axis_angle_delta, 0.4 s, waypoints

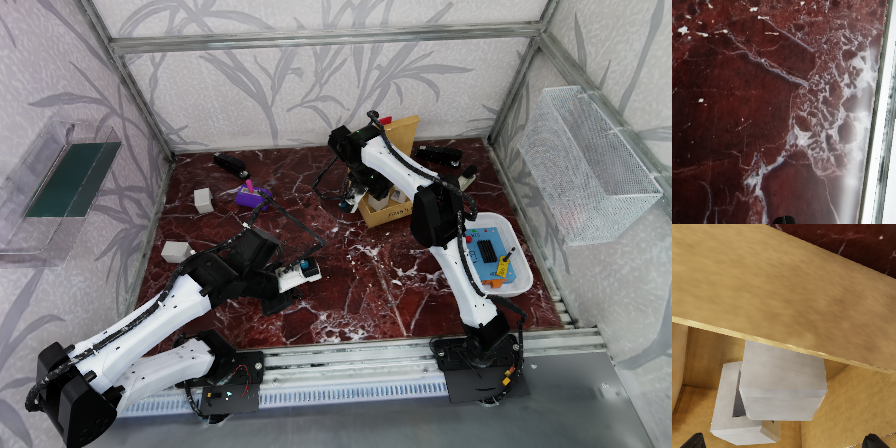R 452 -110 100, 28 -33 -90, 76 65 0, 70. L 122 112 131, 11 -56 -82, -98 -20 0, 0. Camera -199 32 872, 57 -2 -82, -6 -100 -2

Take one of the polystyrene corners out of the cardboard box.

right position: 1.3 -1.7 -4.2; rotation: 0.18 0.87 0.45 0.2; gripper: 6.9
left position: 0.0 0.0 0.0
